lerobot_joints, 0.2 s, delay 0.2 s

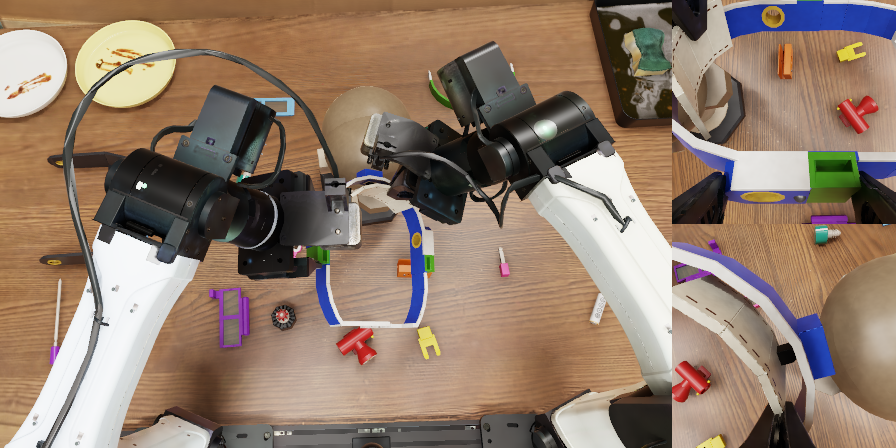R joints 25 93 94 -71 -27 -42, 297 -32 250, 12 54 -83, 96 -29 -5, 4. L joints -23 82 93 -83 24 65, 232 72 282, 9 -49 -87, -99 3 -11, 60. Camera 36 34 888, 33 1 -94, -3 -100 -3
{"right_j1.pos": 24.5, "right_j2.pos": 92.7, "right_j3.pos": 94.2, "right_j4.pos": -71.2, "right_j5.pos": -26.8, "right_j6.pos": -42.2, "right_grip.pos": 4, "left_j1.pos": -23.5, "left_j2.pos": 82.2, "left_j3.pos": 93.0, "left_j4.pos": -83.2, "left_j5.pos": 24.3, "left_j6.pos": 64.7, "left_grip.pos": 64}

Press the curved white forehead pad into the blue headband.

{"right_j1.pos": 23.8, "right_j2.pos": 94.8, "right_j3.pos": 96.7, "right_j4.pos": -71.8, "right_j5.pos": -27.0, "right_j6.pos": -43.0, "right_grip.pos": 0, "left_j1.pos": -23.5, "left_j2.pos": 82.2, "left_j3.pos": 92.9, "left_j4.pos": -83.2, "left_j5.pos": 24.2, "left_j6.pos": 64.6, "left_grip.pos": 20}
